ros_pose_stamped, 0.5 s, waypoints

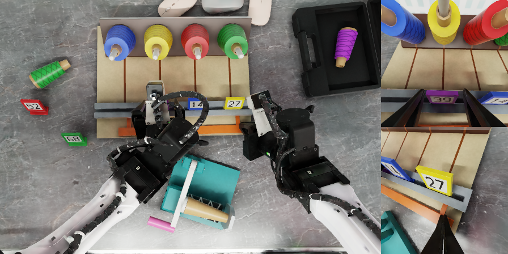R 346 -161 33, 45 40 -80, 37 -90 -24, 0. L 396 46 56, 77 4 -64, 5 -100 0, 68. Camera 278 -4 719, 10 -3 -99, 0 -100 3
right_pose: {position: {x: 0.3464, y: -0.1610, z: 0.0326}, orientation: {x: -0.937, y: -0.147, z: -0.267, w: 0.172}}
right_gripper: {position: 0.0000}
left_pose: {position: {x: 0.3961, y: 0.0456, z: 0.0562}, orientation: {x: -0.905, y: -0.021, z: -0.425, w: 0.010}}
left_gripper: {position: 0.0683}

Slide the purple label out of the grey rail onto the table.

right_pose: {position: {x: 0.3418, y: -0.1629, z: 0.0269}, orientation: {x: -0.942, y: -0.143, z: -0.254, w: 0.164}}
left_pose: {position: {x: 0.3977, y: 0.0867, z: 0.0537}, orientation: {x: -0.907, y: -0.013, z: -0.421, w: 0.007}}
left_gripper: {position: 0.0512}
